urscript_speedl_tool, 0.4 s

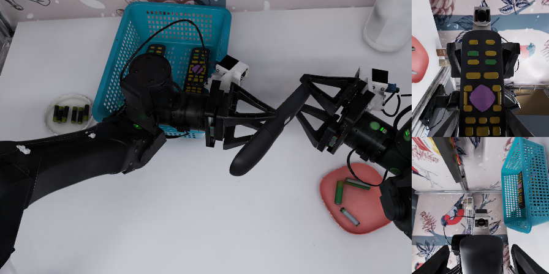R 141 481 329, -76 1 65, 0 100 -2, 71. L 75 482 282, 98 1 -19, 1 -100 2, 50. Camera 724, -3 88 47, 100 3 0

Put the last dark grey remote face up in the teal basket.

speedl(in_tool([0.001, 0.005, -0.056, -0.03, 0.01, 0.00]), a=5) # right
rq_move(43) # right
speedl(in_tool([0.062, 0.017, -0.005, 0.11, 0.20, 0.05]), a=5) # left
rq_move(233) # left
